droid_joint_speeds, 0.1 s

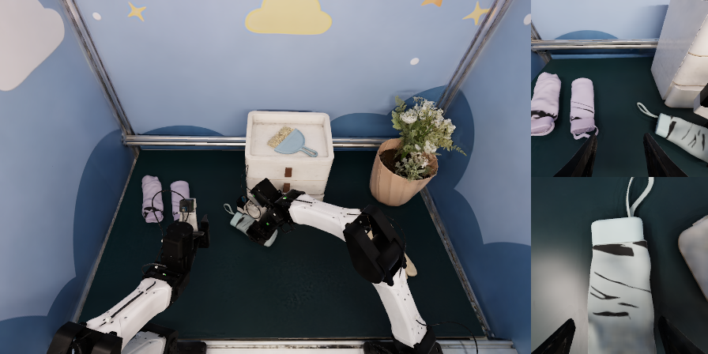R joints 44 130 99 -36 -6 -12, 362 72 39, 20 35 -92, 85 -53 -2, 80. L joints -14 63 18 23 -12 -5, 335 254 148, 93 -3 -36, -3 -100 0, 45. Camera -116 64 885, 64 -1 -77, 0 -100 1

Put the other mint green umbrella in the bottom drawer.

[0.00, 0.16, -0.08, 0.28, -0.02, -0.02, 0.11, 0.00, 0.00, 0.00, 0.00, 0.00, 0.00, 0.50]
